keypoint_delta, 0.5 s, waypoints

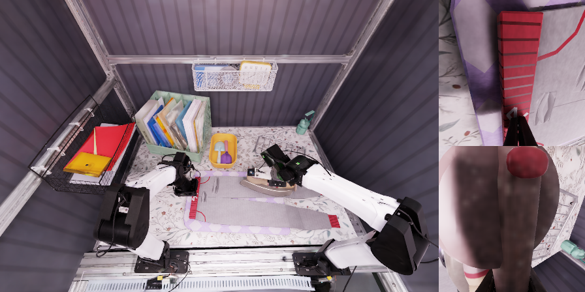R 235 644 360, 9 87 48, 5 -48 87, 25. L -123 745 308, 32 95 -2, 95 -32 -5, 0. Camera 798, 0 78 63, 100 0 0

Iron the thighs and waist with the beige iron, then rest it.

R502500496488488521485512478 L500510496504498497504499496
